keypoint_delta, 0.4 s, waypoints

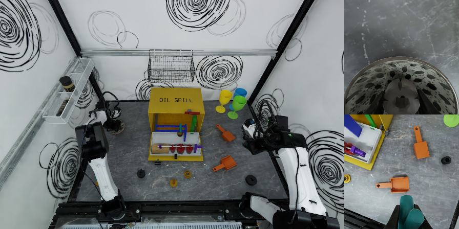R 372 670 367, -17 89 43, 93 0 36, 21. L -360 862 596, 8 94 32, 97 0 -23, 44. Camera 901, 1 77 64, 100 -1 0

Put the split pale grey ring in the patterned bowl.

R500500500511500504488500495 L500500500512499497488499503
